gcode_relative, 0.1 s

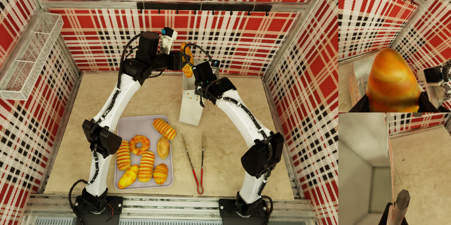R 451 -156 261, 67 -19 -72, -28 -96 0, 2. L 497 -37 386, 52 -79 -33, -62 -61 50, 54. Camera -125 15 970, 53 0 -85, 2 -100 1

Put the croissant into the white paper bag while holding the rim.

T1 G91 G1 X0.0 Y0.0 Z0.0 A0.0 B0.0 C0.0 S0.0
T2 G91 G1 X6.4 Y-8.3 Z-9.3 A0.2 B-3.0 C-2.5 S49.4
